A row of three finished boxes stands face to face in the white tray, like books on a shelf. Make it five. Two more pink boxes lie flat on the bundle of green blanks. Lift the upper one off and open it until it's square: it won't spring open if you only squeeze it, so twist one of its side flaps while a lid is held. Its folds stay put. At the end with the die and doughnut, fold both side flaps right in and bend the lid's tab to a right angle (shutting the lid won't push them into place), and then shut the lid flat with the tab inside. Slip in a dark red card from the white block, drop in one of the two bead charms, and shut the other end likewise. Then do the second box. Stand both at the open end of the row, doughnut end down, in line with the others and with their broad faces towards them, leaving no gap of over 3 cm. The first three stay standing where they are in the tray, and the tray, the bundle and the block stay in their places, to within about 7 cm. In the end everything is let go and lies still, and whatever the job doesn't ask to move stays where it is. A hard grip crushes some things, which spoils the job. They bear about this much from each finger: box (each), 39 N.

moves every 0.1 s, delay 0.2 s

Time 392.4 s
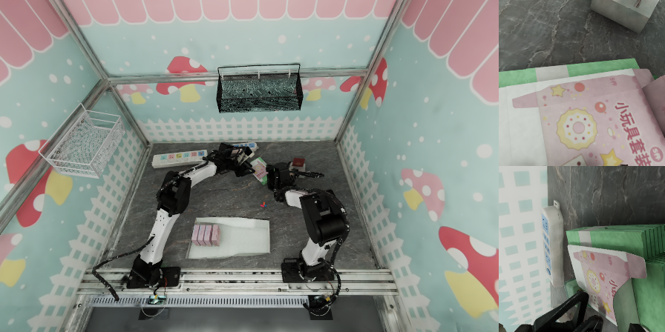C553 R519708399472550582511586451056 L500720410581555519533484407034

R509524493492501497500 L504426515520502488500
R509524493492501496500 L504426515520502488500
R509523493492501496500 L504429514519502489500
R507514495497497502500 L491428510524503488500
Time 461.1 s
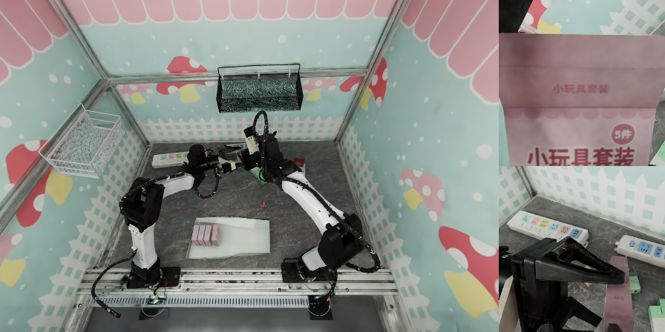C553 R489657385441545567579518559032 L489675396596502529513585450064

R501514504497503497500
R501512503497502497500
R501508502498502498500
R501504500
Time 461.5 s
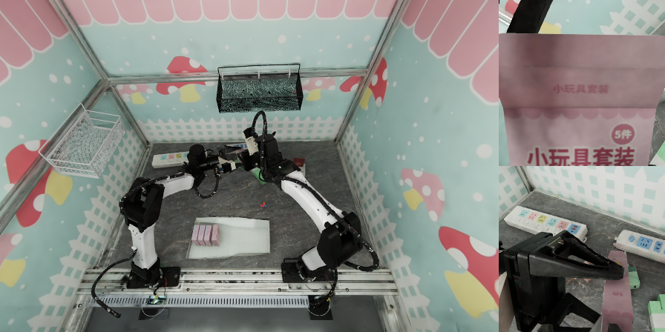C553 R489660385442547566580517557032 L489675396596502529513585450064

hold
hold
hold
hold
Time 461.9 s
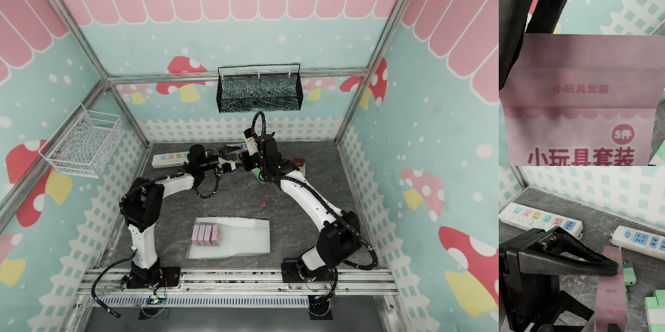C553 R490661386444548567581517556031 L489675396596502529513585449064

hold
R501500494
R503499490
R504503487
